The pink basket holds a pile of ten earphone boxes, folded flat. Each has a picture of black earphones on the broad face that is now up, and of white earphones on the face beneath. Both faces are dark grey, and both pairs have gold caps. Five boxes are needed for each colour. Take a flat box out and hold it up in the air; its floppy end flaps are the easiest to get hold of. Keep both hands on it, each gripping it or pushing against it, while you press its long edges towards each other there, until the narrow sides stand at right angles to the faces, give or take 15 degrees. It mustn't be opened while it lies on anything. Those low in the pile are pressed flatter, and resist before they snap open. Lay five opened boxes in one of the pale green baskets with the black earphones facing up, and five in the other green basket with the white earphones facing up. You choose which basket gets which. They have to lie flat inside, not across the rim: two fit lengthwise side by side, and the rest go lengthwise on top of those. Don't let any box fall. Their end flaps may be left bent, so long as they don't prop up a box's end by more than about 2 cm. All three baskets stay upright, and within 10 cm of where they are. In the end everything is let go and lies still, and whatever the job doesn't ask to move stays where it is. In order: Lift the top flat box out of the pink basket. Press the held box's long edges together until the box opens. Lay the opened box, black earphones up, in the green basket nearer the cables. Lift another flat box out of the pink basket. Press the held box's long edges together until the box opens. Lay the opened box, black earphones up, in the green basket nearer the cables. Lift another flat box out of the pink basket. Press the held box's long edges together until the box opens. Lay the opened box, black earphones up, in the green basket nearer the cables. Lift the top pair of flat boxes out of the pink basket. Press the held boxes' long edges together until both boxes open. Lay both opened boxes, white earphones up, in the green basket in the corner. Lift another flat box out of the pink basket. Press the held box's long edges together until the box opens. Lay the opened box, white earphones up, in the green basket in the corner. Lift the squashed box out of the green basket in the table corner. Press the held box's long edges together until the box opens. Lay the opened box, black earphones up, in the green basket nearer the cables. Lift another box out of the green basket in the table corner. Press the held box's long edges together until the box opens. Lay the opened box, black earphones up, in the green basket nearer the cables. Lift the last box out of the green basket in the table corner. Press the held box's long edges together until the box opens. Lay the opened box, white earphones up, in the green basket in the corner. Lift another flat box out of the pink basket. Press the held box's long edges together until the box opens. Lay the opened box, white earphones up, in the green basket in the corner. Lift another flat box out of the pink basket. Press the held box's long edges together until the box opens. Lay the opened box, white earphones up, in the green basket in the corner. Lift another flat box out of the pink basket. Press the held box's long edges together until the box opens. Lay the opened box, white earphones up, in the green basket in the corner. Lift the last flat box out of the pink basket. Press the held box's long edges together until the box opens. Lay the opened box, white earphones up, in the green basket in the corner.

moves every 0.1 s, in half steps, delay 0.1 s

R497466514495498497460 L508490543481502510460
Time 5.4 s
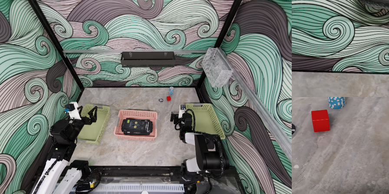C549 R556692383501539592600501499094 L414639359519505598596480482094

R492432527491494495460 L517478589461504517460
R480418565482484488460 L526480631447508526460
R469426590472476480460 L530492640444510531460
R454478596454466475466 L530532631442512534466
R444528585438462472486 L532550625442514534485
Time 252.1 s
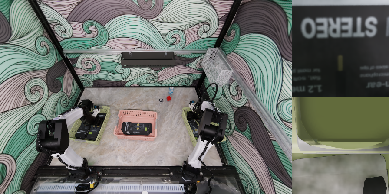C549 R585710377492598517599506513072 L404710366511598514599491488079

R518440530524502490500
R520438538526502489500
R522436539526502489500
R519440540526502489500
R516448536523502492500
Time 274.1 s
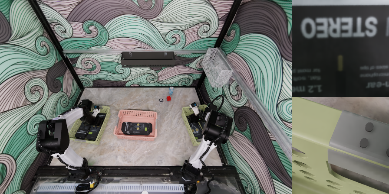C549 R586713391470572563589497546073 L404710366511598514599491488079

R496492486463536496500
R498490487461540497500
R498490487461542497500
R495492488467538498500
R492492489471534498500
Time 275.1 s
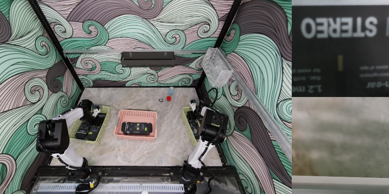C549 R588714389493589545599499517073 L404710366511598514599491488079

R487504495495504504500
R487504495495502504500
R487504495495502504500
R487504495495502504500
R487504495495502504500
R487504495495502504500
R487504495495502504500
R487504495495502504500
R487504495495502504500
R487504495495502504500
R487504495495502504500
R487504495495502504500
R489504496495508504500
R493504496495514504500
R495504497495520504500
R496504498495522504500
R496504500496518503500
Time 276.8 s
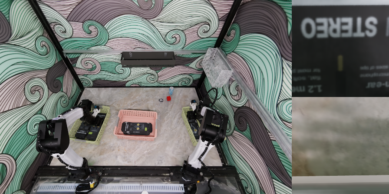C549 R589714389495589545599500511073 L404710366511598514599491488079

R494504499498512504500
R491504500498508504500
R489504499498504504500
R489504499
R489504499
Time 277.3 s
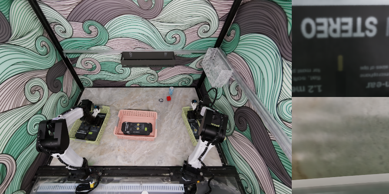C549 R589714389497590544600500507073 L404710366511598514599491488079

R489504499
R488504498
R488504498
R488504498
R488504498
R489504499
R489504499
R482504499498506504495
R473506499499508506495
R476506498499508506492
R477506496499506506492
R479506497499502506492
R481506497497502505492
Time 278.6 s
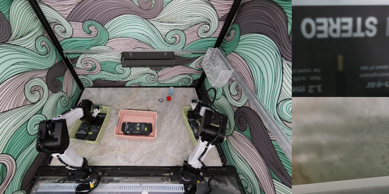C549 R588714389498589545600500504062 L404710366511598514599491488079

R483506498497502505492
R484506496497502505493
R484506496497502505494
R484506496497502505495
R484506496497502505506
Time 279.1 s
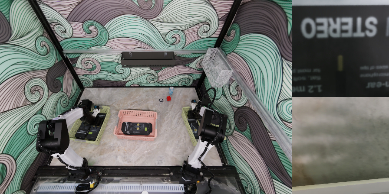C549 R588714389498589545600500504057 L404710366511598514599491488079

R484506496497502505500
R484506496497502505500
R484506496497502505500
R484506496497502505500
R484506496497502505500
R484506496497502505500
R486506497497502505500
R484506496497502505500
R488498498504502505500
R491492500510502503500
R491486500528502504500
R487482499543500505500
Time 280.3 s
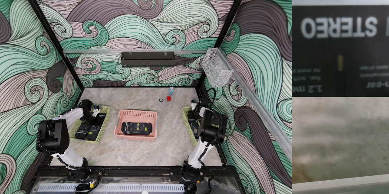C549 R588714389500588547600498504057 L404710366511598514599491488079

R487480499557500509500
R487478502562498512500
R487482502561498513500
R486486501557498513500
R486492504543498513500
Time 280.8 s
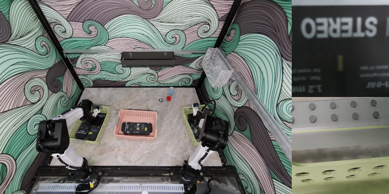C549 R588712389500566576600496504057 L404710366511598514599491488079

R485500503527498513500
R483504502514496512500
R479508500505494512500
R477510496498494512500
R475510495496492511500
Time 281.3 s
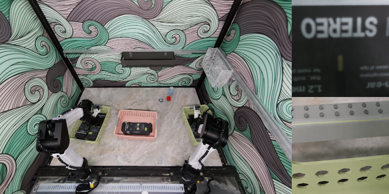C549 R590710389502551586600496500057 L404710366511598514599491488079

R473512494496492511500
R475512495496492511500
R475510495496492511500
R479510493495494509500
R481510494495494509500
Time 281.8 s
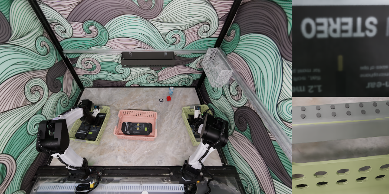C549 R590710389502551586600497500057 L404710366511598514599491488079

R482508495496494507500
R485508494496494507500
R487508495497496505500
R490506497
R493506496
